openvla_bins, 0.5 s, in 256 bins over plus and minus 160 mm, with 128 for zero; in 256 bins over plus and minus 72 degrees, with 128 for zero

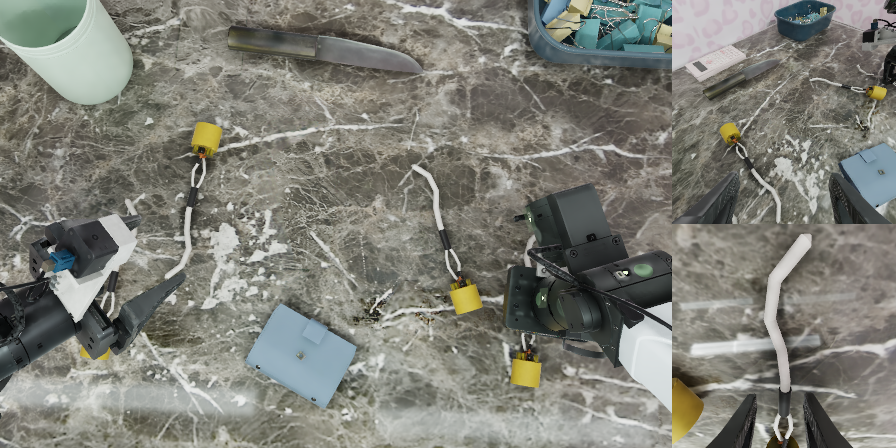R 223 94 745, -2 15 99, 99 16 0, 35. L -172 28 605, 68 -45 58, 62 77 -13, 67. Camera 768, 2 -16 -99

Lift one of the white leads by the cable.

128 128 128 128 128 128 96 128 128 128 128 128 128 183
